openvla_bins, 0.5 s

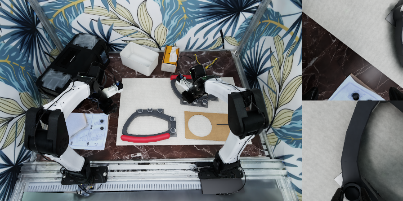R 188 -16 968, -24 24 94, 75 -57 34, 23. L -208 19 899, 22 34 91, 62 68 -40, 92. Camera 887, -1 -49 -87

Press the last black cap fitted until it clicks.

129 123 121 101 150 116 64 128 128 128 128 128 128 254
